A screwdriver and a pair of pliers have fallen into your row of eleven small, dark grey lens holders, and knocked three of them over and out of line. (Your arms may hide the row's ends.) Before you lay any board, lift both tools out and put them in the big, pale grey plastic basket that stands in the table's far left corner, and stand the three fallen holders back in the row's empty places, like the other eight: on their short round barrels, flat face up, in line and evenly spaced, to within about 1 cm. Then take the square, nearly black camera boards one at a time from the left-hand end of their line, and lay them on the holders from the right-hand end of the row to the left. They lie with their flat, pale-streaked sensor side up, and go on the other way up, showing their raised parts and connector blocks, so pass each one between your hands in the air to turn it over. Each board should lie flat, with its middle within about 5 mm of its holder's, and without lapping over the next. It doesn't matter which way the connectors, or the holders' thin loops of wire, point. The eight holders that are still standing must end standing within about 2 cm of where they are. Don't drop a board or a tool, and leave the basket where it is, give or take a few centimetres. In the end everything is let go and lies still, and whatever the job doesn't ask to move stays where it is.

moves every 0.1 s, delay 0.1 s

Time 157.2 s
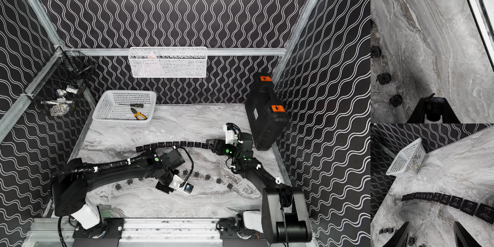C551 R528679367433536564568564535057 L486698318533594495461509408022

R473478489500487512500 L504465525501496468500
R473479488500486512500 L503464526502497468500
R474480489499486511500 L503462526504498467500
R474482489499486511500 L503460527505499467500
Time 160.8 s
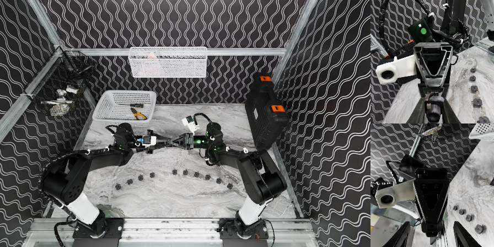C551 R482661354400500499500588548057 L483661354600501500499548412022

R499501501
hold
hold
hold
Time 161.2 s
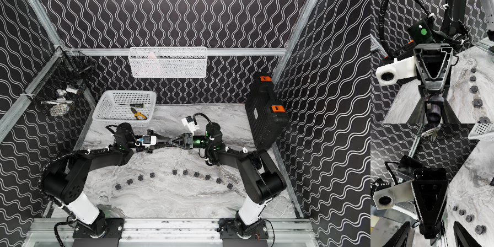C551 R482662354400500499500588548057 L483661354600501500499548412022

hold
R499499500
R498497500
R498497500
R498499499
hold
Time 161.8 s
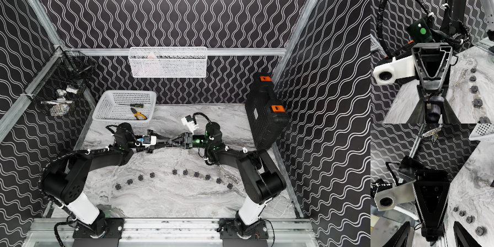C551 R481661354400500499500587549057 L483661354600500500499548412022

hold
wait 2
R500501499499500499461
R500501499499500499461
R501500499500500500477
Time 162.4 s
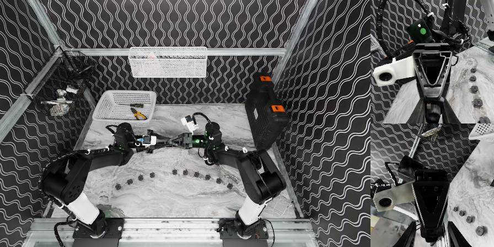C551 R481661354400501499500588547024 L483662354600501500500547412022

R501499499500500500494
R501499499501500500495
R501499499501500500495
R500499499501500500504 L499499500501500500528
L499499500501500500528
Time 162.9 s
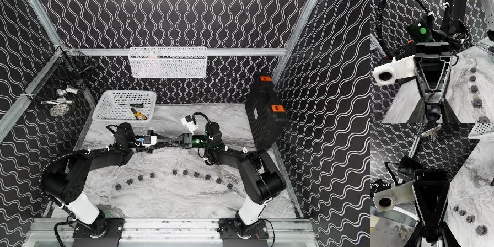C551 R481661354400501499500588547024 L483662354600501500500547412031

L499499500501499500518
R501498499
R501498499
R500498499
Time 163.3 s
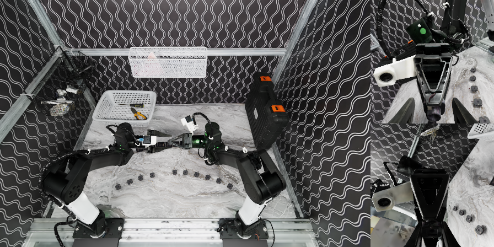C551 R481661354400501499501588547024 L483662354600501500499547412048

R506498499 L493499499
R511499499 L487499499
R516500499499501498500 L481499498499498502500
R518502499498502496500 L476500498497496504500
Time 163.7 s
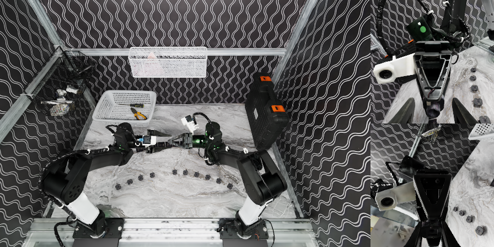C551 R483660355400501500501587548024 L482661354600501501500548412048

R519504498496504493500 L474502497494493507500
R519508497494504490500 L475505496491492509500
R515518496491505487500 L474515500488489512500
R510526496490506484500 L473523505486487514500
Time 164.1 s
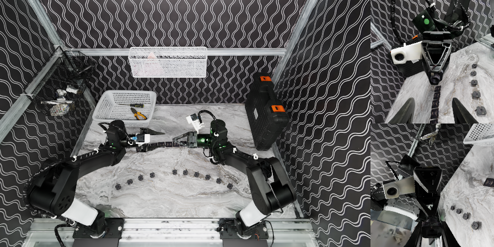C551 R488658353400507505508587548024 L474659354599507508504546411048

R501533495489506481500 L473530509484485517505
R495534495489506479500 L473530512484484518505
R490533493490504477500 L473527514485484519500
R488532493491504476500 L473526514485485520500
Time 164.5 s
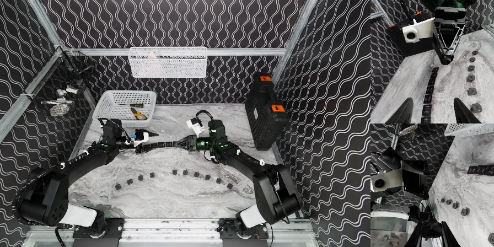C551 R487666352404526509527588540024 L467666358595525521512534406053

R489532493492504475500 L472527513485485521500
R490534494492504474500 L472528512485486521500
R491536495492504473500 L472531512485486522500
R491538496492503472500 L472533512484487522500
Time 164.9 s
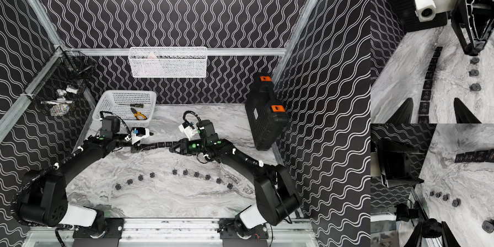C551 R482671348412547509547581536024 L460671362584545529519526405053

R492539495493503472500 L472534513483487523500
R493538495493502472500 L471534512483488523500
R494536494494502472500 L471533512484488523500
R495535495494501472500 L470532510484489523500
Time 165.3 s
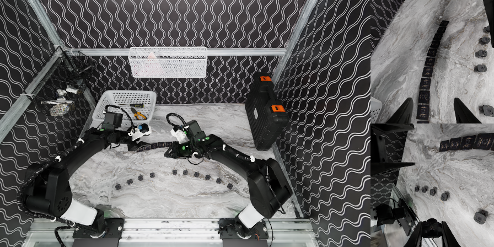C551 R477678346427568507565568534024 L453678367568566530525518405053

R496535494495501472500 L470532510484490524500
R497535494495500471500 L471531510484491524500
R498536493496500471500 L471531508484492524500
R499535493496499471500 L472532506483492524500
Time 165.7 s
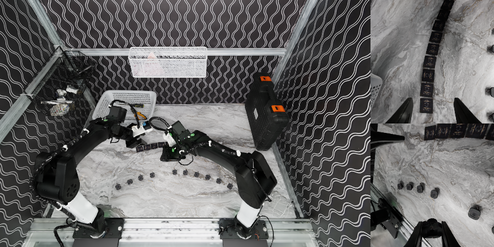C551 R473685344445583505579550535024 L446686373549583527531512406053

R501535493496499471500 L473532504483493525500
R502535493496499471500 L473532504483494525500
R504535493497498471500 L474532502482495525500
R507535493497498472500 L476531500483495524500
